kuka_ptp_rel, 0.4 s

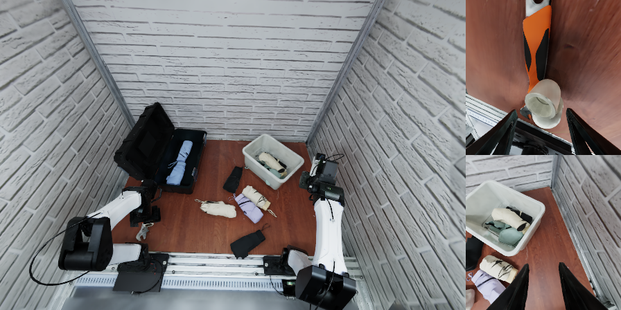R joints -17 61 63 -48 -1 -2, 296 -392 250, 66 -19 -73, -27 -96 1, 45. L joints 0 77 38 -58 -12 -21, 159 336 41, -12 22 -97, 31 -92 -24, 71. Camera -120 -50 915, 63 -1 -78, 2 -100 3

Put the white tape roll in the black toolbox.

R: GRIP(45.5)
L: PTP_REL {A1 0.25, A2 0.96, A3 -1.61, A4 2.72, A5 -0.32, A6 0.44}
L: GRIP(66.8)
